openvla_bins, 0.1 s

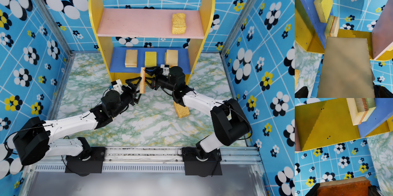R -13 -124 819, -84 -39 37, 1 68 74, 59. L -37 -61 776, 62 -63 46, 0 -59 -81, 92. Camera 899, 0 -49 -87

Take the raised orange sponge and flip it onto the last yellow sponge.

128 128 128 128 128 128 115 129 127 127 128 128 128 253
